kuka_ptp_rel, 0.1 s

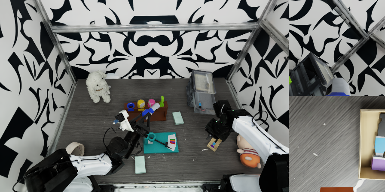R joints 5 77 53 -57 -1 50, 248 -281 107, 17 3 -99, -69 -71 -14, 12. L joints -52 75 18 73 -21 -40, 266 58 268, 84 -50 23, -50 -51 70, 40. Camera -124 68 889, 63 -1 -78, -1 -100 0

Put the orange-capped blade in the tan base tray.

R: PTP_REL {A1 -0.35, A2 0.52, A3 0.11, A4 0.03, A5 0.13, A6 -0.20}
R: GRIP(0.0)
L: GRIP(0.0)
